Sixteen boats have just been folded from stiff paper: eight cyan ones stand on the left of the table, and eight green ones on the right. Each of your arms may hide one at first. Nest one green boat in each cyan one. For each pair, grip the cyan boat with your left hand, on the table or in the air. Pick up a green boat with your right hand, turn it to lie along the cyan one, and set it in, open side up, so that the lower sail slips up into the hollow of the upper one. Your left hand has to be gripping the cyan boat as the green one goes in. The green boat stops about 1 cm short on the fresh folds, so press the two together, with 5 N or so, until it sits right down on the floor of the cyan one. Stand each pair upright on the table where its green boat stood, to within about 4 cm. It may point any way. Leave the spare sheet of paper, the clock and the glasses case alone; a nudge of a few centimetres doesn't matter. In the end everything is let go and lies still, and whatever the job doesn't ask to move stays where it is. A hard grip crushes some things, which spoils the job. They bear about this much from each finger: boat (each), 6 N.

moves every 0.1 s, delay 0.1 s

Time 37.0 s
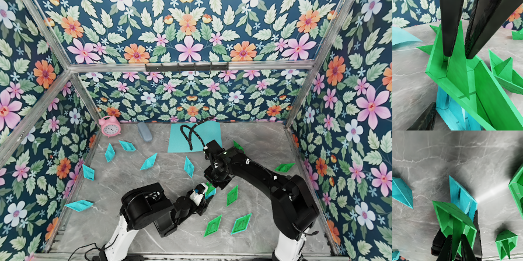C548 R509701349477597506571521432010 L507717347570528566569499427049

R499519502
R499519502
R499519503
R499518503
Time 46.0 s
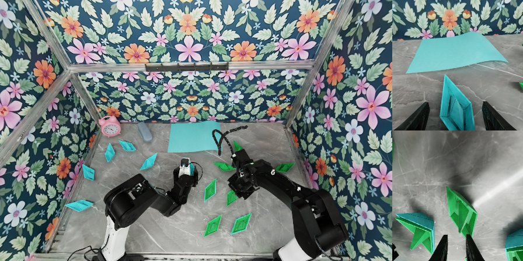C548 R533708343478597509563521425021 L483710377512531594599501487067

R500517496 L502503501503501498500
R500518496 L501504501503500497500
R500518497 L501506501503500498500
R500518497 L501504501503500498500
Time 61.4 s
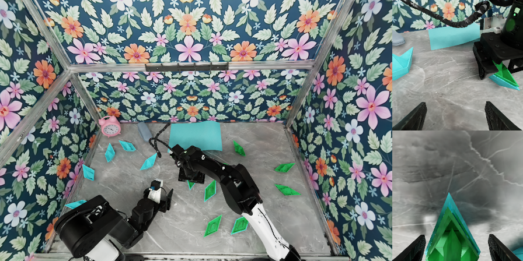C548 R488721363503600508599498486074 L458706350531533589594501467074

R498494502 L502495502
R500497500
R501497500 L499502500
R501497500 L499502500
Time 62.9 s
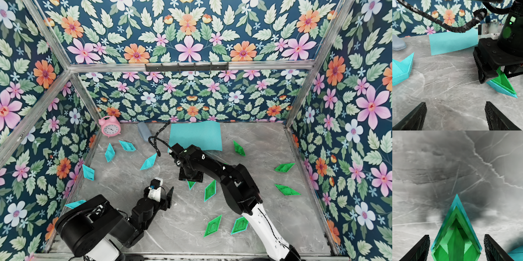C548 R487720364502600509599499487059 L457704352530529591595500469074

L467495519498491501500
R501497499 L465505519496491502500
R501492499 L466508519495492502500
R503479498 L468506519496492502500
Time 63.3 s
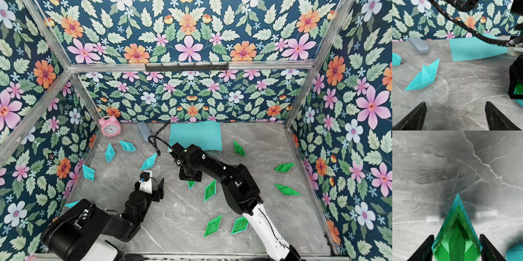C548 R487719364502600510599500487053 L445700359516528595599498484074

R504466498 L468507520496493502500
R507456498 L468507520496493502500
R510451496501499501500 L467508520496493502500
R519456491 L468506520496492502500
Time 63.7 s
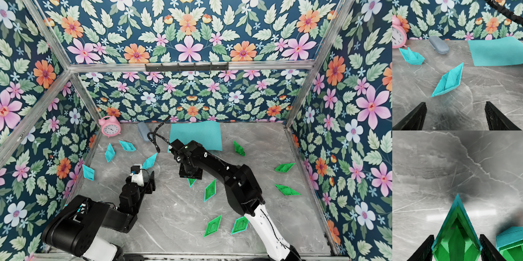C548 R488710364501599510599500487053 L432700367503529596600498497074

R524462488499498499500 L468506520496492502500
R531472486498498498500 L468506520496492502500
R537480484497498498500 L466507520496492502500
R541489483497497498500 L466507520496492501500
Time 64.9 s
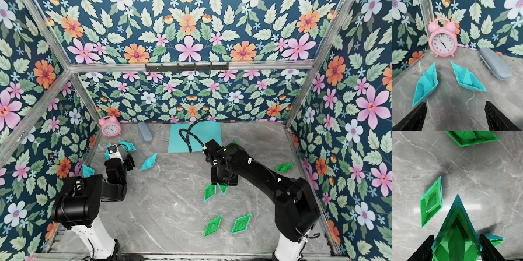C548 R523695346504600509600497493053 L397699391469530590594499533074

R520531495501496503500 L460509518495487498500
R513536498501496503500 L462509517495488498500
R508536501501497504500 L466511514495489498500
R501528505502497504500 L474513508495491498500
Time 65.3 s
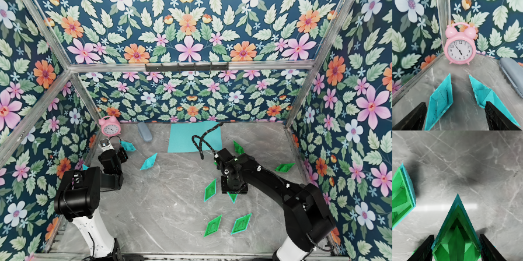C548 R532704341505600507600496496053 L385699399458530585590499544074

R498524507503498505500 L480515504495493499500
R495521507503498504500 L484515502495494499500
R496521506502499504500 L486513502496495499500
R496518505501500503500 L487511501497496499500
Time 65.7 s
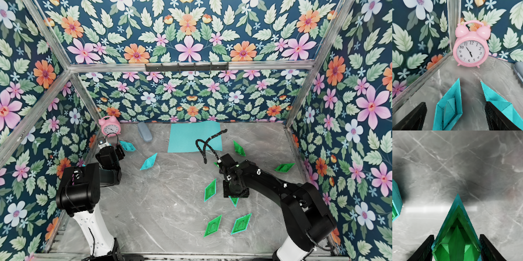C548 R533711341503600509600497498053 L380701402452532582586500550074

R497515505 L490509500497497499500
R497515504 L493509499497497499500
R498517502 L495508499497498499500
R498519500 L496508499498498499500
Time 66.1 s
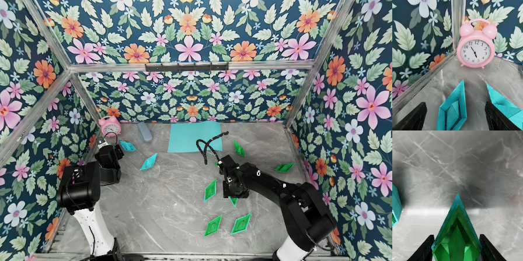C548 R533713342501599512600499497053 L377702403450533580585500553074

R499521500497500501500 L497509498
R499521500497500501500 L497509498
R498518500497500501500 L497507499
R498515500497500501500 L497505499
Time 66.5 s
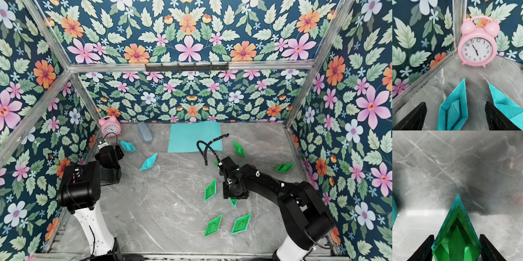C548 R533716342501599512600499497053 L377704403450534580585500553074

R498513500497499501500 L497504499
R498512499496499501500 L497503499
R499512498496500500500 L497503499
R499512498496500500500 L497503499
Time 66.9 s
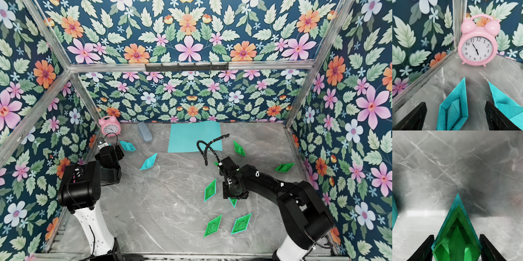C548 R533717343501599513600500498053 L377704402450534580585500553074

R499510499497500500500 L498502500
R499505500
hold
hold
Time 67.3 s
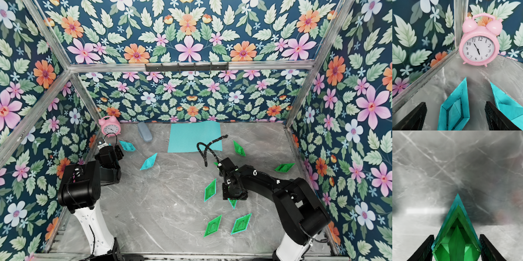C548 R533719342501600510600499498053 L377704403449534579584500554074

L500502499
hold
hold
R500495499500500500516 L500510499499500500492
R500489499500500500516 L499519499499499500492
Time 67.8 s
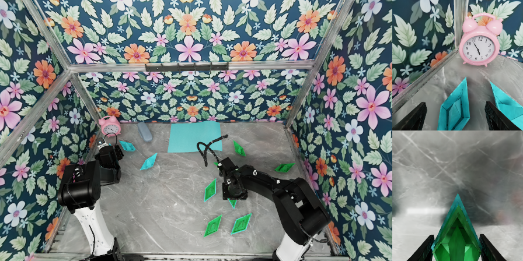C548 R533719342500600510600500498056 L376705402449534579584500554072

R500482500500500500509 L499527499
R500474502 L499528499501498500500
R501466513506499501500 L499519501503498500500
R504461522510499501500 L499510502505499501500
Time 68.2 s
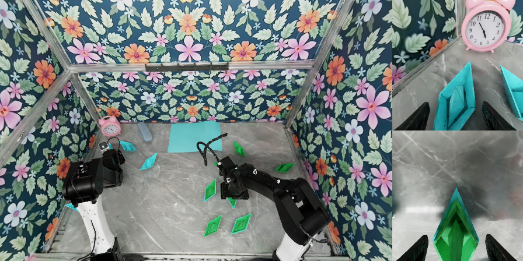C548 R533717342501600509600499498068 L376716401449539576584502555067

R508463532515498500500 L500499504506499501500
R511467539518497499500 L501492504506500501500
R512473544520497499500 L501490504505500501500
R511475549522496500500 L501491504504500501500
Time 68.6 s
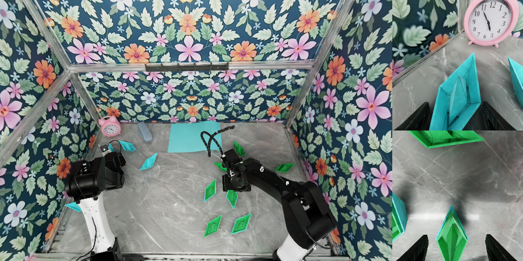C548 R535710350500598518600500499068 L376719401448538576583501556067

R509475555525496500500 L501492503504500501500
R508475557526495501500 L502492503504500501500
R507477558527495501500 L502494503503501501500
R508480557527496501500 L502496501
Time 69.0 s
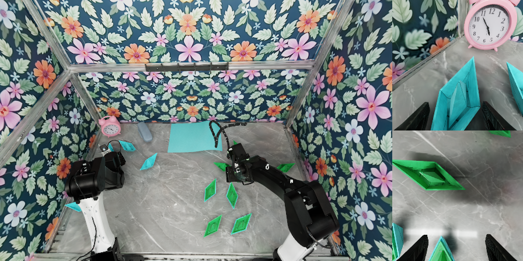C548 R539707363499593536600501502068 L375718402447536577583500556066

R508484556526496500500 L501499500
R508487555525496500500
R508489556525496501500 L502501500
R508488555526496501500 L502502499
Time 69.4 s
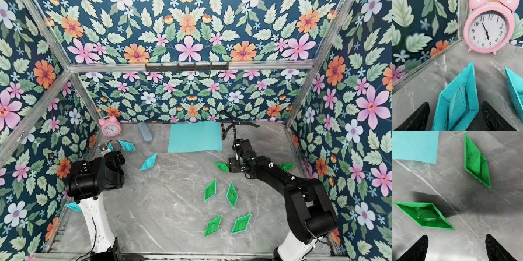C548 R543705378496584554600501506068 L375717402447534578583500556066

R506487556526495502500 L501502499
R504485555526495503500 L501502499
R501484543521495503500 L501502499
R499483538520496503500 L501502499
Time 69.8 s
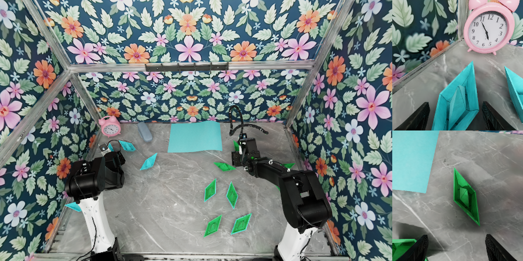C548 R548707392495573569600499508068 L375717402447534578583500556066

R498483535519496503500 L501502499
R499486534518496503500 L501502499
R500487528515497503500 L501502499
R499486525514498502500
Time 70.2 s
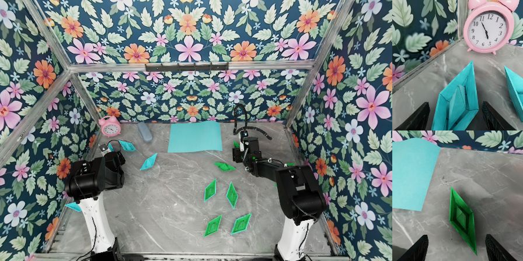C548 R549707399492564576599500511068 L375717402447534578583500556066

R497485523514498502500
R497487522513498502500
R498488520512498502500
R499487519511498502500
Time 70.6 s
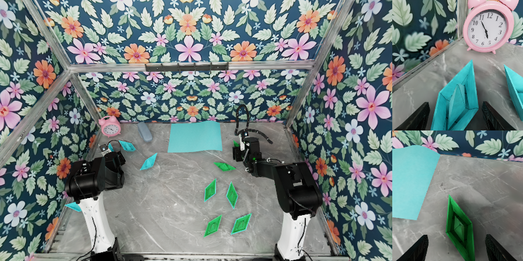C548 R549709403491559580599499512068 L376717402448535578583500556066

R498485516510499502500
R497486515509499502500
R497488514509499502500
R497488513508499502500
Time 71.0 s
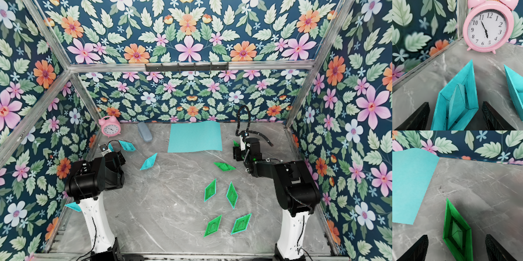C548 R550710405490556582599499513068 L376717402448535578583500556066

R497487511507499502500
R497485510507499502500
R497484510507500502500
R498485510507500502500
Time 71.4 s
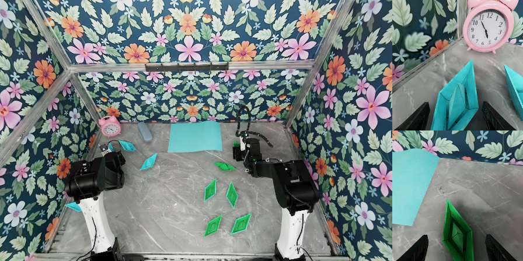C548 R550710406489556582599500513068 L376717402448535578583500556066

R498486509506500502500
R498487508505500501500
R498491506504500501500
R499494504
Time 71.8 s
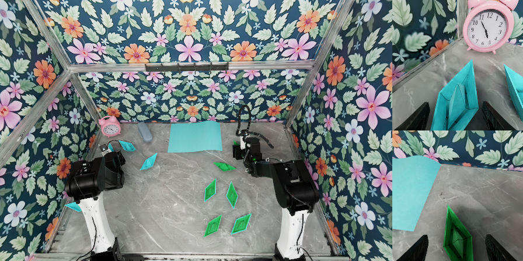C548 R549708408489552585599500513068 L376717402448535578583500556066

R499498502
hold
hold
hold
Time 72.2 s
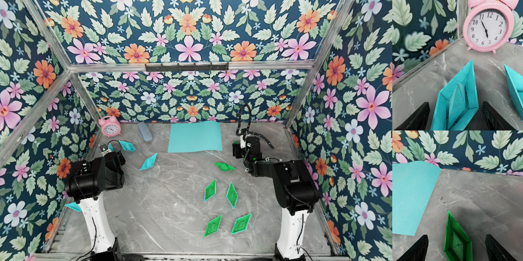C548 R549706408488550586599500513068 L376717402448535578583500556066

hold
R501506499499500500460
R501511499499500500460
R501511499499500500471
R502511498500500500491
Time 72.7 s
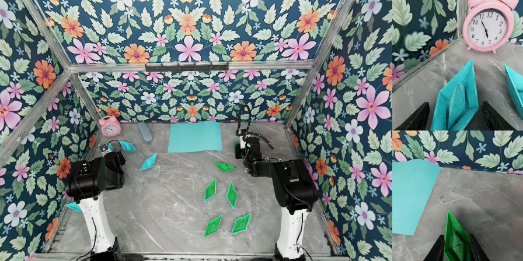C548 R549708409488551585599500513027 L376717402448535578583500556066

R502509498500500500495
R502509497
R503512496
R503511495
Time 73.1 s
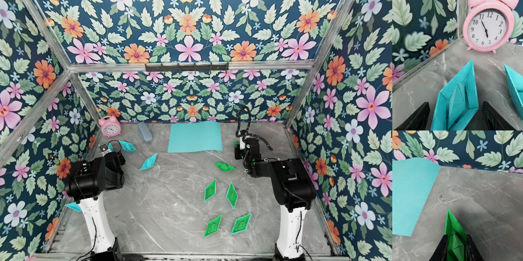C548 R549710409488550586599500514020 L376717402448535578583500556066

R503513495
R503514494
R503513494
R503512493
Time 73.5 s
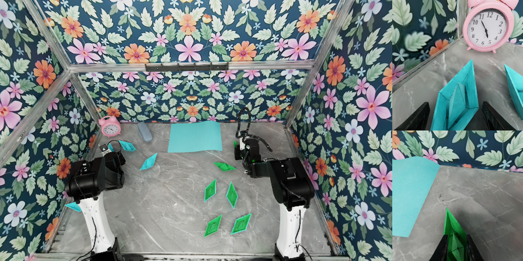C548 R549712410488550586599500514020 L376717402448535578583500556066

R502508494
R502507494
R502508494
R502508494
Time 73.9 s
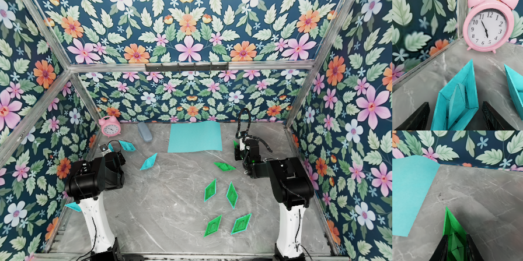C548 R549712409488549586599500514020 L376717402448535578583500556066

R502507495
R502504497
R501502498
hold
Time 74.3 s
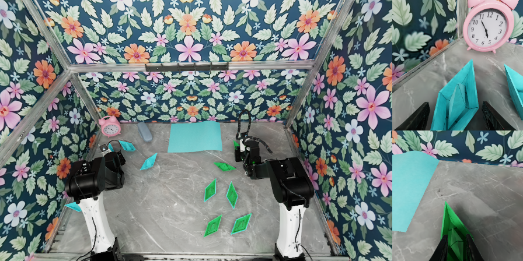C548 R550714408488551585599500513020 L376717402448535578583500556066

hold
hold
hold
R500501500500501500488 L500500500500500500482
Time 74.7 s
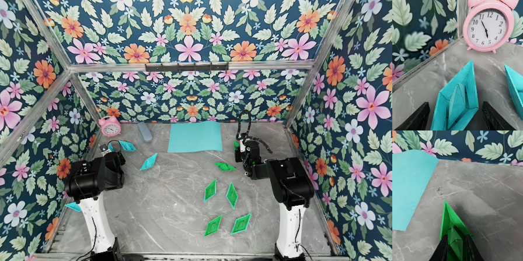C548 R550714408488551585599500513020 L376717402448535578583500556066

R500502499500501500488 L500500500500500500482
R501513494495500499494 L500500500500500500490
R501525489491500499500
R500510494495500499500 L501496500
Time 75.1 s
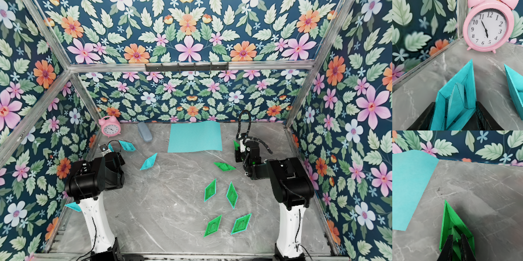C548 R550714408488551585599500513009 L376717402448535578583500556049

R499495500500500500500 L501492500
R499493500 L501491500
R498484500500499500500 L503479499500501500500
R497475500500498500500 L507467499500502500500
R492465500500494500500 L515456500501506500500
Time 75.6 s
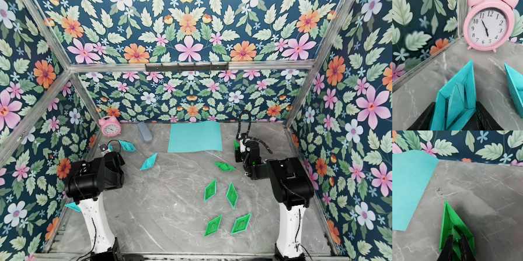C548 R550714408488551585599500513009 L376717401448536577583501556049

R487456501501490500500 L522452501502509500500
R481452503502485500500 L531461500501513500500
R477454503502482500500 L536471498499516500500
R475463501501479500500 L541480497498518500500
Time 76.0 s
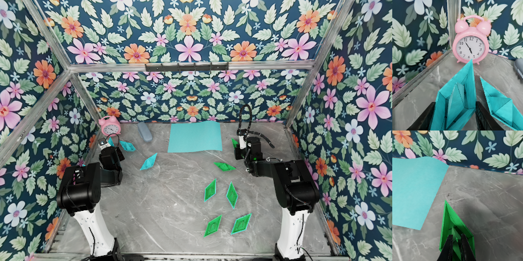C548 R546706408480551583597501523009 L382702401455534582587499549049

R474469499501478499500 L544482497499519500500
R473474497501477499500 L546482497500521500500
R472474497501476499500 L547483498500521500500
R472475497501476500500 L548484498501522500500
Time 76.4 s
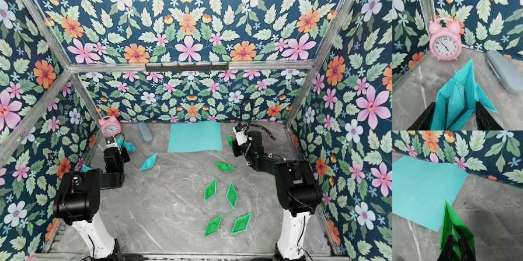C548 R539701408464552578591501542009 L395698399470536588595500532049

R472478497501476500500 L549485498501522500500
R472484496500476500500 L550488497501522500500
R472491494499476499500 L550489497502522501500
R472498493498476499500 L550490496502522501500
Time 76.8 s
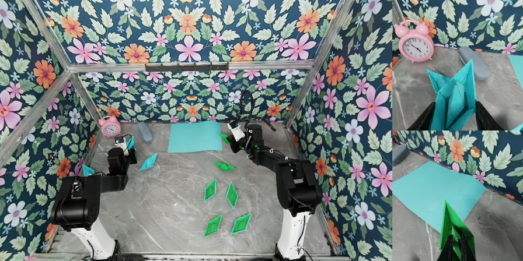C548 R532694409447549570580499561009 L410696398490537592599499511049

R473501492497476499500 L549490496502522500500
R472501491497476499500 L549489496503522500500
R471500491497476500500 L549488496503522500500
R471499490497475500500 L550489495503522500500
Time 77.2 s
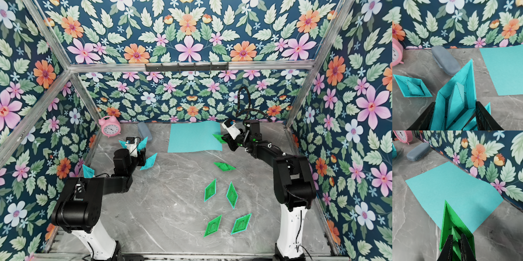C548 R525693410434549557565499576009 L425696396510538592599499490049

R471500489497475500500 L550489495503522500500
R471501487497475500500 L549489495503522500500
R470502485496475500500 L549489495503522499500
R470502484496476500500 L549490496503523499500
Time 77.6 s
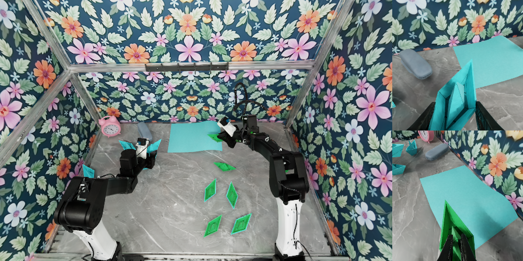C548 R520693411424549543548497588009 L440697394529538588595499469049

R470502482495477500500 L550490498503523499500
R474502481495480500500 L550493499503523499500
R478502481494482500500 L550498499502522499500
R483502482494486500500 L549503497502522500500
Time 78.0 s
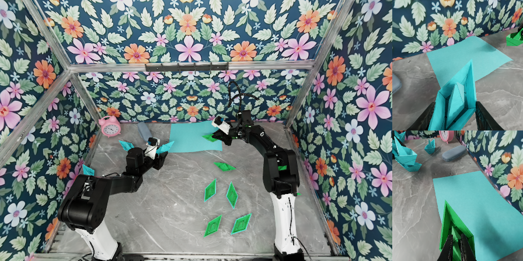C548 R513693412418550529531496595009 L454695392548536580586499449049

R487502483494489500500 L549505497502522500500
R489502483494493501500 L548507497502522499500
R490500485495494501500 L547508497502521499500
R481499487495496501500 L544513497502520499500
